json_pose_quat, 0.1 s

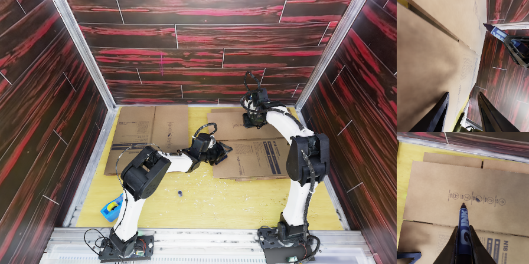R 484 -245 138, 47 6 -88, 12 -99 0, 18. L 358 -128 76, 29 -86 -43, 14 -41 90, 50. Camera -120 35 874, 61 -3 -79, -6 -100 -1
{"right": {"position": [0.484, -0.245, 0.138], "rotation": [0.015, -0.969, -0.056, -0.242], "gripper": 0.018}, "left": {"position": [0.358, -0.128, 0.076], "rotation": [0.527, 0.834, 0.138, 0.086], "gripper": 0.050}}

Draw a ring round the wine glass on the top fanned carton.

{"right": {"position": [0.483, -0.252, 0.124], "rotation": [0.013, -0.973, -0.052, -0.226], "gripper": 0.000}, "left": {"position": [0.356, -0.123, 0.062], "rotation": [0.510, 0.844, 0.149, 0.078]}}
